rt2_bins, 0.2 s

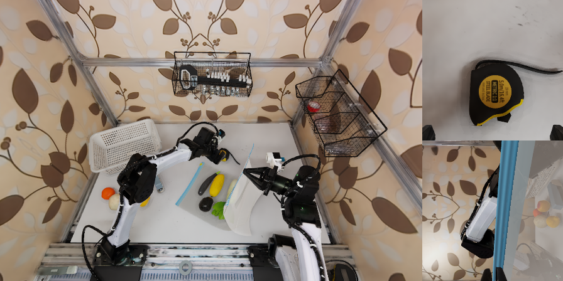R 208 -176 314, 44 90 -3, -1 -3 -100, 3. L 452 -79 91, 45 -47 -76, -72 -69 0, 92. Camera -114 -57 882, 63 1 -78, 0 -100 -1

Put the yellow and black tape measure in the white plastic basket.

0 128 128 128 128 128 128 253 134 121 113 128 127 124 0
